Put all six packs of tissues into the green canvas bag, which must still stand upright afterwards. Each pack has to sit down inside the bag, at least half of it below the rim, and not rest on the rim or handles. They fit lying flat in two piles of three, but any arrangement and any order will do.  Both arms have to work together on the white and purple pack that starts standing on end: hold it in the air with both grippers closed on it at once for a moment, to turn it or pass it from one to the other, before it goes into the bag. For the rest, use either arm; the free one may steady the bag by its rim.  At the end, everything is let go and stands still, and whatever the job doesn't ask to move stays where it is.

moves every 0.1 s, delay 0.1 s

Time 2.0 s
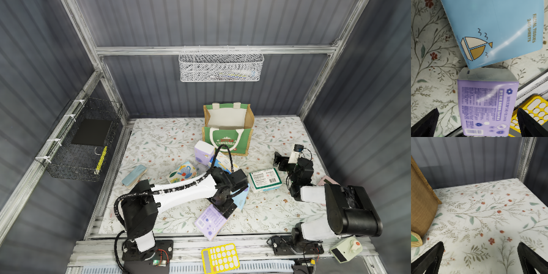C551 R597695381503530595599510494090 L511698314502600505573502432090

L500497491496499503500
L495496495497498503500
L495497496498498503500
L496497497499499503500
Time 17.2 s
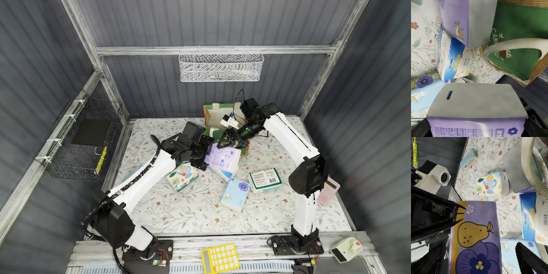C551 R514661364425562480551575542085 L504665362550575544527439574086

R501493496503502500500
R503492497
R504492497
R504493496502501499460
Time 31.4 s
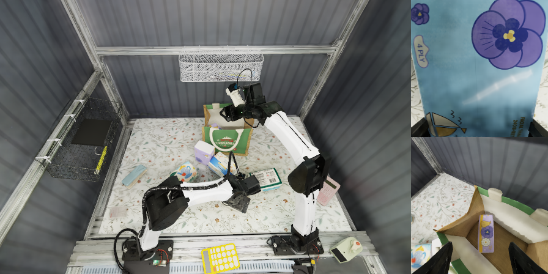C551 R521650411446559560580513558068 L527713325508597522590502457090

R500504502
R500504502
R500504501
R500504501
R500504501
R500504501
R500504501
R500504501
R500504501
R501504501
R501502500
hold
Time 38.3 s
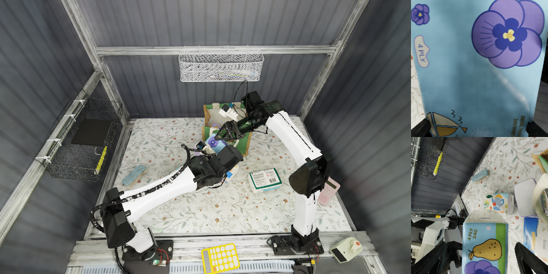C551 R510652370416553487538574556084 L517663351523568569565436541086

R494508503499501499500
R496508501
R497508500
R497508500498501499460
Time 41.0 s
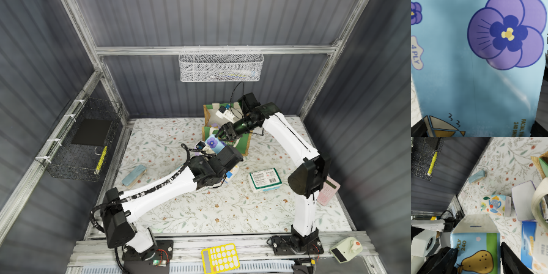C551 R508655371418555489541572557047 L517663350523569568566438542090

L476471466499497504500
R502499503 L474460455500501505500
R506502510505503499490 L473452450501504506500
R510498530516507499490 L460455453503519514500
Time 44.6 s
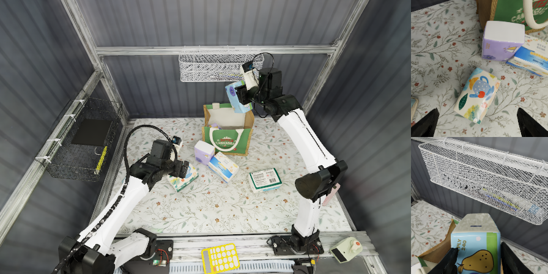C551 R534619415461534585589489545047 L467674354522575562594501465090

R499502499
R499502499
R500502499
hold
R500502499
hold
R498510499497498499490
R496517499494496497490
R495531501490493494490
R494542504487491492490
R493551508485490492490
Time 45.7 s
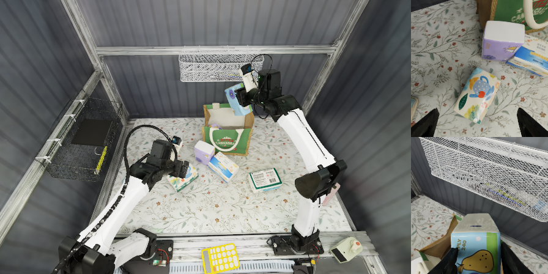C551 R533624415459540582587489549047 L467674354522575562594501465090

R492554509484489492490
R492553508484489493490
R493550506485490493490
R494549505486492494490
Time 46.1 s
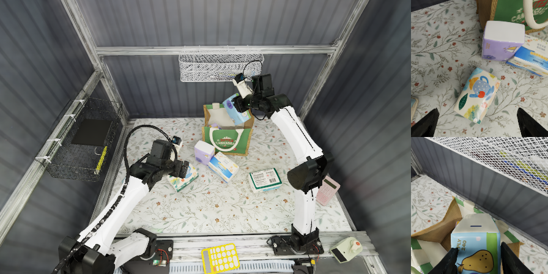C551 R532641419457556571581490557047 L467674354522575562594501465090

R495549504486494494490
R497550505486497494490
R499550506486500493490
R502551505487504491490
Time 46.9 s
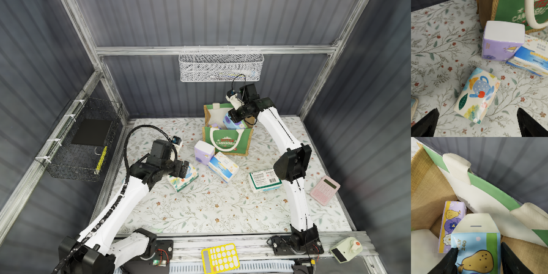C551 R532671424468577556581492557047 L467674354522575562594501465090

R499550502492509489490
R499540502494506493490
R498532503495504497490
R498526502496504500490
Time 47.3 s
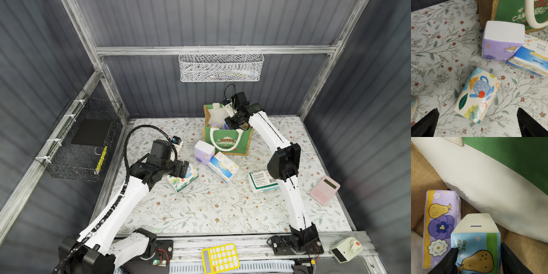C551 R532686425480584551584488553047 L467674354522575562594501465090

R496526502496503501490
R497524502496503501490
R498523501496502500490
R498519500496502500490
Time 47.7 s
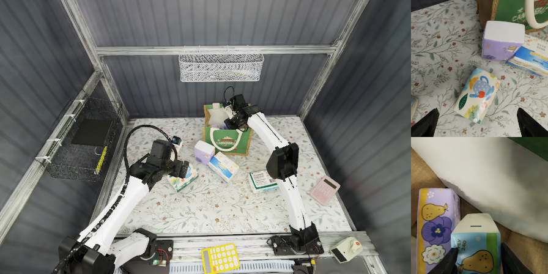C551 R532690425480584550585489552047 L467674354522575562594501465090

R499515500497501500490
R499512500
R499511500
R499511500498501500522
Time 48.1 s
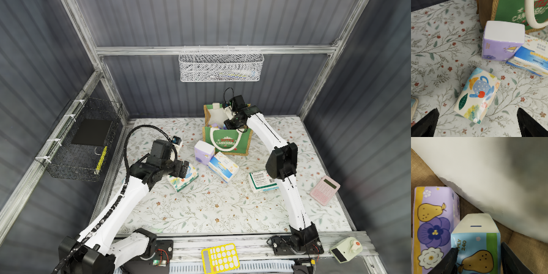C551 R531692425481585549585490551047 L467674354522575562594501465090

R499511500498501500522
R500510500498501500520
R500509498
R501507497
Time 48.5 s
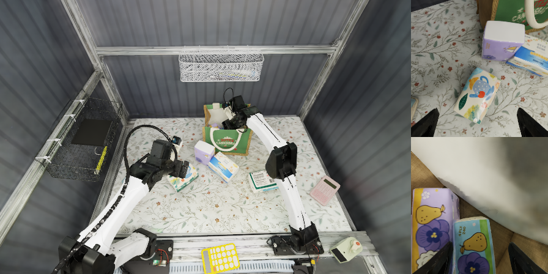C551 R531693426481585549585490551068 L467674354522575562594501465090

R501505497
R501503497
R500495499500504501500
R499487500502509503500
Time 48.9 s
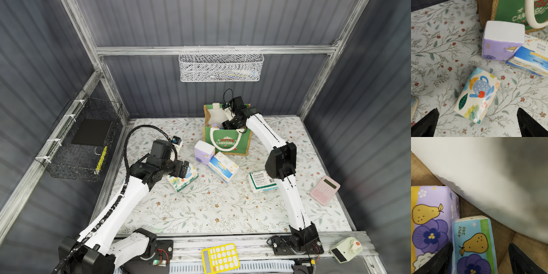C551 R531694426481585548586491550068 L467674354522575562594501465090

R497468501505514508500
R494449501508518513500
R495430496512514513500
R497411491515509513500
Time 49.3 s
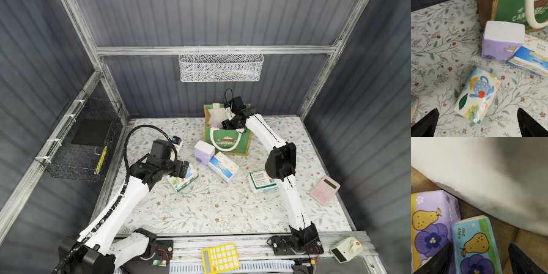C551 R531693425482585549592497540068 L467674354522575562594501465090

R504398483518500508500
R508397477520493504500
R511411472519488499500
R513424470518485496500
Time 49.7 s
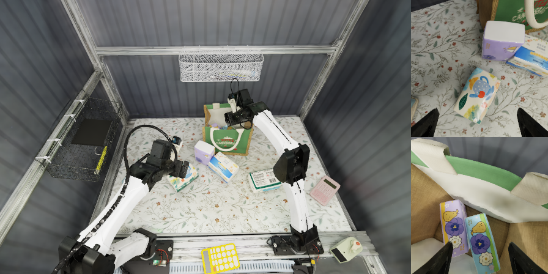C551 R532671420477577559593499537068 L467674354522575562594501465090

R512442476514488496500
R511455481511491497500
R507467489509495498500
R505476494507497499500
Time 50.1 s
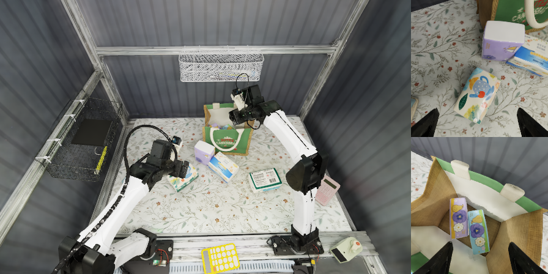C551 R535659413474573564589492546068 L467674354522575562594501465090

R503478497506497500500
R503476497506498500500
R502476497506498501500
R502476497506498501500
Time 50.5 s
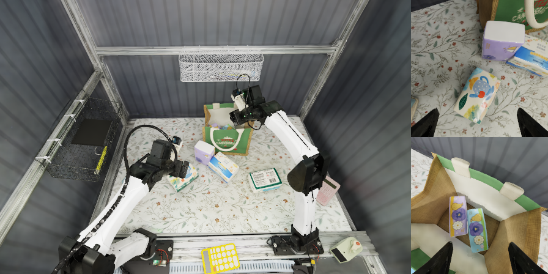C551 R536659412474573563588491547068 L467674354522575562594501465090

R502477497506499501500
R502480498505499501500
R501488499503500501500
R500498501
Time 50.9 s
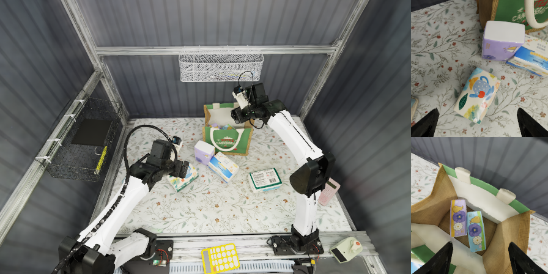C551 R536653411472569567587489548068 L467674354522575562594501465090

R499503502
R499504502
R499504502
R499503502
R500504501
R499504501
R499504501
R499504501
R500504501
R500504501
R500504501
R500504501
R500504501
R500503501
hold
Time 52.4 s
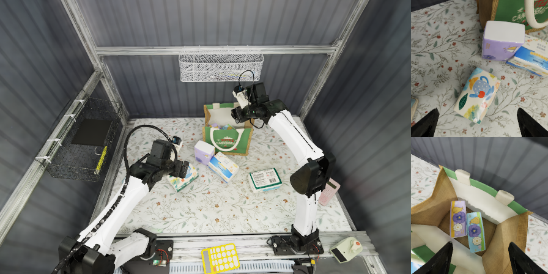C551 R536653412472569567587489547068 L467674354522575562594501465090

hold
hold
hold
R501502488497492502523
R501503476494484505523
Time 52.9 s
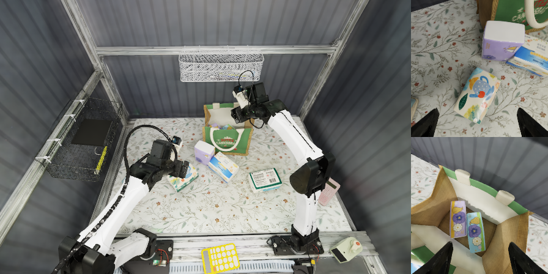C551 R536653412472569567587489548073 L467674354522575562594501465090

R518508453492475506513
R533506433492469505500
R543511423497463499500
R544516424502458493500
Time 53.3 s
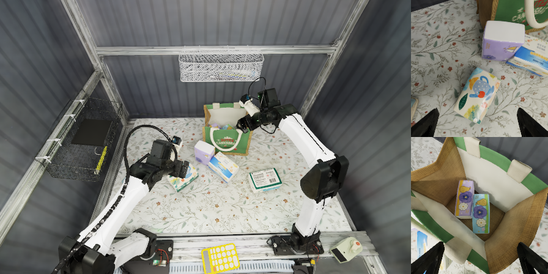C551 R546660401459575552578499563090 L467674354522575562594501465090

R532538422503449491500
R523555421500442492500
R515564421499437496500
R513564421499435500500
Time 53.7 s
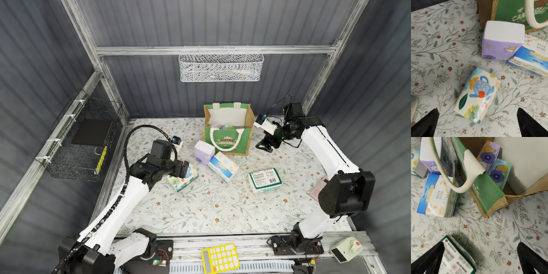C551 R562672381449580531546495589090 L467674354522575562594501465090

R511561424499439505500
R511562427497443508500
R506549442495458509500
R502534455493472508500
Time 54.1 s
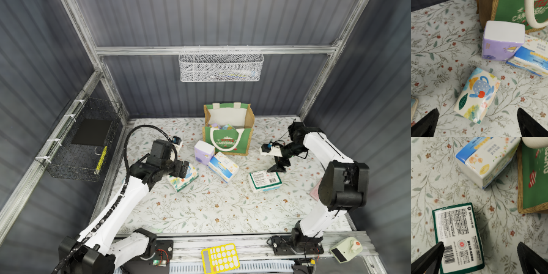C551 R569693363442581498494498600090 L467674354522575562594501465090

R497514470495484507500
R495503476495491506500
R493499478494495505500
R493499478493497505500
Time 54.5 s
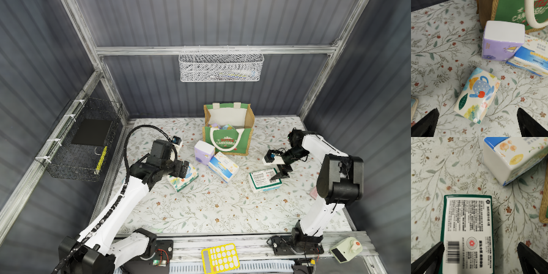C551 R571699359441580489478497597090 L467674354522575562594501465090

R493499479492498505500
R493499479492499505500
R493498482493499504500
R495497488495499503500
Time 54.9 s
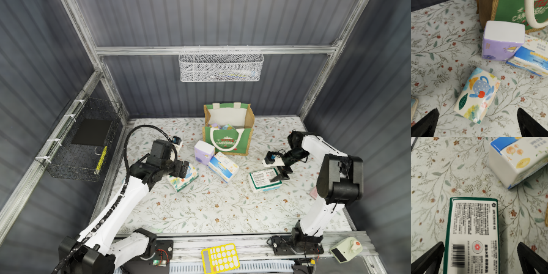C551 R570700356439578485476500597090 L467674354522575562594501465090

R498497494
R499498497
R500499499
hold
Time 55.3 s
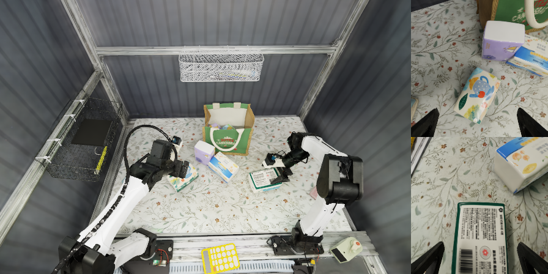C551 R569699354438576482475503597090 L467674354522575562594501465090

hold
R498505504502501499500
R496510507504502499500
R491519508504503499500
R486526508505503499500
R484528506504502499500
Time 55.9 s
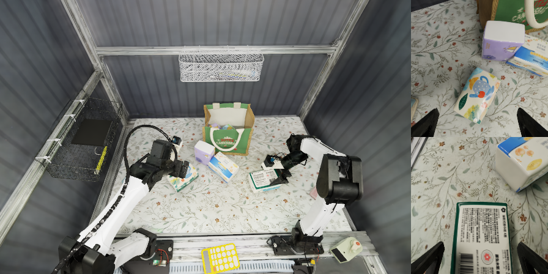C551 R568703353438576483476503597090 L467674354522575562594501465090

R485528506504502499500
R489521507503502499500
R492517506
R495511504500501499500
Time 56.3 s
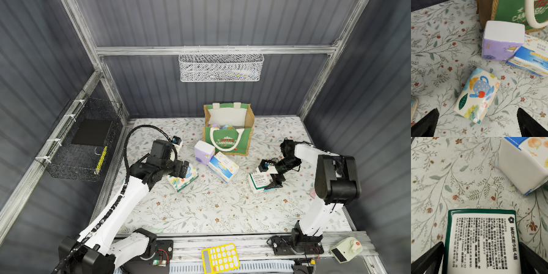C551 R564710352438577484476501597090 L467674354522575562594501465090

R497508503
R498506504
R498505504
R498505504500500500460
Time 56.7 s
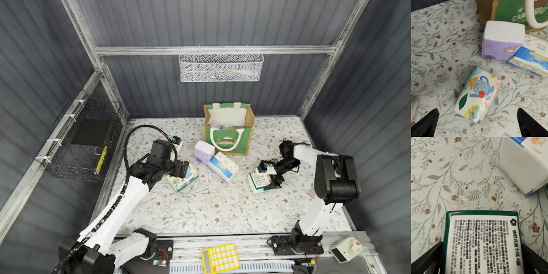C551 R563711352438577484477502597090 L467674354522575562594501465090

R498505504500500500460
R498505504500500499460
R499505503500500499460
R499504503500500499460
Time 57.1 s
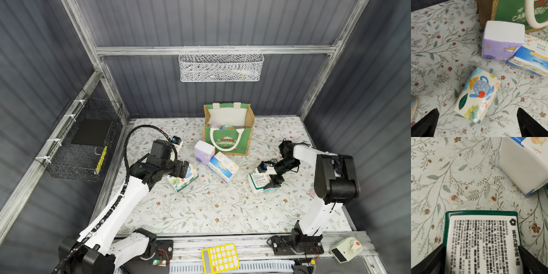C551 R563711352438577484477502597079 L467674354522575562594501465090

R499497499498501499490
R500490495495501499490
R499468496495505500490
R498447498494508500490
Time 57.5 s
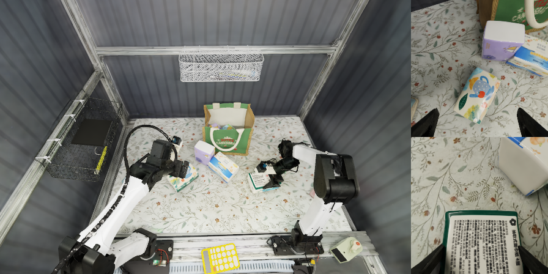C551 R563711352438576483477504597079 L467674354522575562594501465090

R495423508499516501490
R491406516504522503490
R487400521507528506490
R485402525507531508490
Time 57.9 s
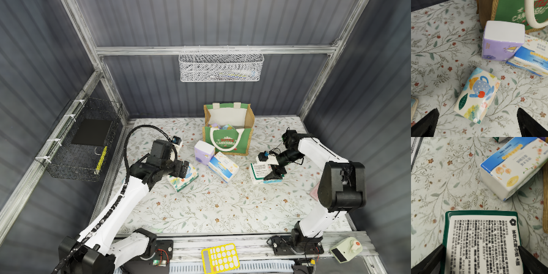C551 R562691357436577494492501600079 L467674354522575562594501465090

R485407531506534510490
R486409538506537510490
R486413548506543510490
R488415557506549509490
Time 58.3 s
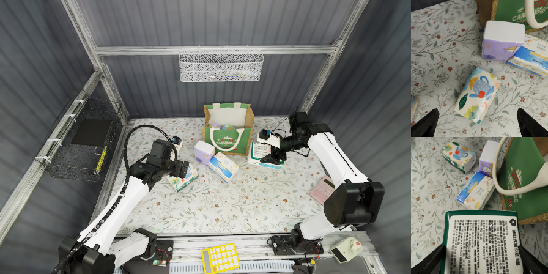C551 R556666366433572518523497597079 L467674354522575562594501465090

R491426568504558508490
R496435578503566507490
R500452584503570506490
R504464585504573505490
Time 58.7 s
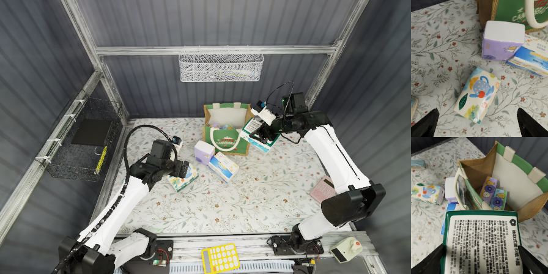C551 R548647383447570547565498576079 L467674354522575562594501465090

R506469580510569506490
R506465574516565507490
R505465556517548506490
R503464542518533506490
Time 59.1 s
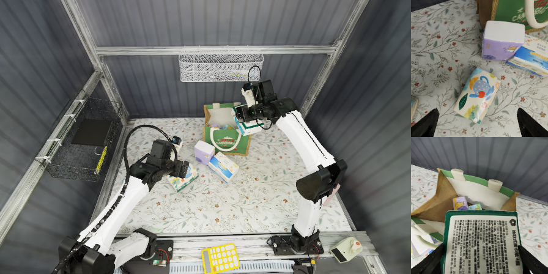C551 R540645406479569569595499530079 L467674354522575562594501465090

R510468522514521504490
R515469511512514503490
R515469507511510502490
R513471506511507501490
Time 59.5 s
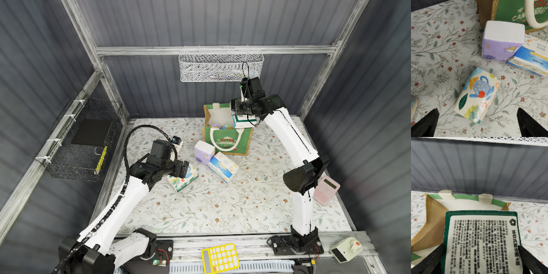C551 R539644412490565575599500512079 L467674354522575562594501465090

R512471506510506501490
R511471506510506501490
R509472505510505502490
R507477504508504502490
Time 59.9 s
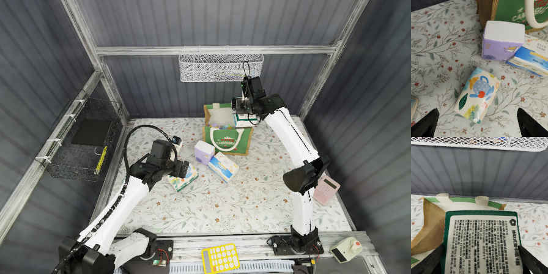C551 R540642413493563577600500509079 L467674354522575562594501465090

R505484502505502501490
R504488500504501501490
R502489499503500501490
R501493498
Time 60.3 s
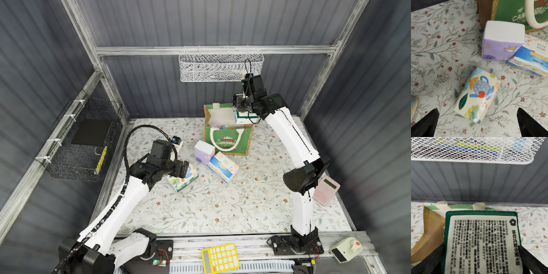C551 R541638414495559581600500506079 L467674354522575562594501465090

R500497498
hold
R499505499
R499505500
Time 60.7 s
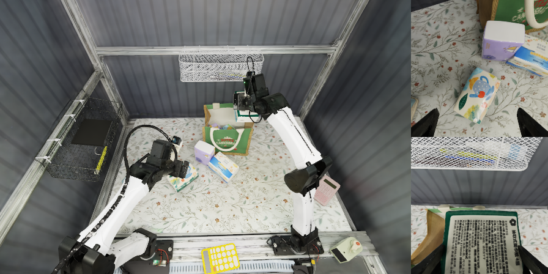C551 R541636414494557582600501506079 L467674354522575562594501465090

R500505500
R499504500
R499504500
R499504500
R500504500
R500504500
R499503500
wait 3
R499505502499501501490
R499509505498502501490
R497522512496504502490
R495534519495506502490
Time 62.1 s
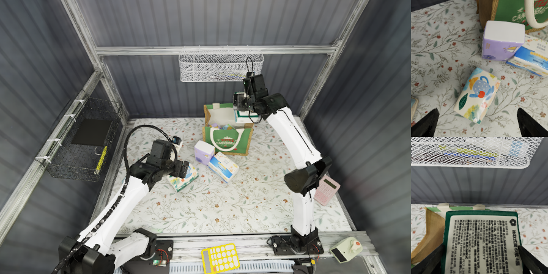C551 R541637414494558581600501506079 L467674354522575562594501465090

R492548523493508502490
R492556525491508501490
R492555522492509501490
R494551519492509501490
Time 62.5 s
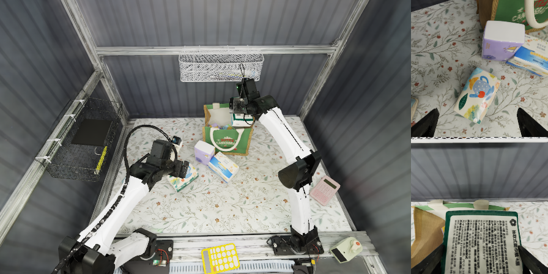C551 R539650419497564577600502502079 L467674354522575562594501465090

R496549514492509499490
R498549513493508498490
R499552510492507495490
R499555508492506494490
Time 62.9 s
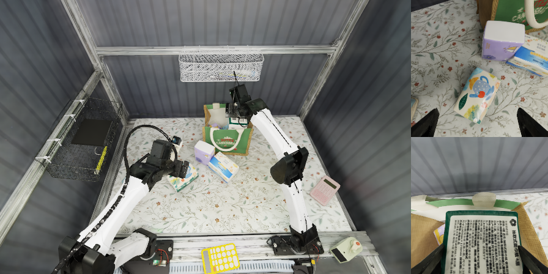C551 R537663424502569572600502496079 L467674354522575562594501465090

R500553508493505493490
R500547507494504493490
R500539507496503493490
R500536507497503493490
